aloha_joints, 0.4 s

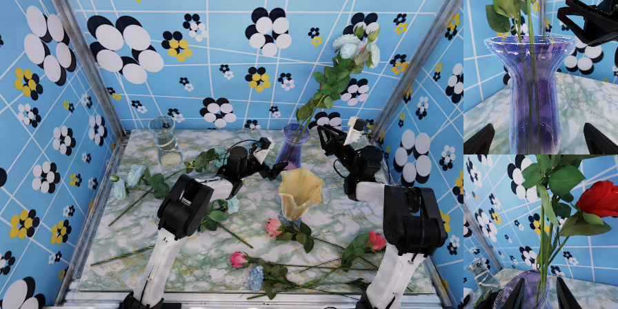R joints -3 113 61 66 -35 32, 533 -241 258, 83 52 20, 56 -73 -40, 33. L joints -31 138 91 45 31 1, 509 -100 143, 47 -88 -4, -88 -48 1, 92. Camera -114 67 888, 64 0 -77, 1 -100 0
[-0.537, 2.412, 1.583, 0.792, 0.536, 0.014, 0.99, -0.045, 1.969, 1.070, 1.151, -0.608, 0.561, 0.36]

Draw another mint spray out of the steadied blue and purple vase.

[-0.538, 2.429, 1.603, 0.840, 0.513, -0.004, 1.00, -0.045, 1.969, 1.070, 1.151, -0.608, 0.561, 0.36]
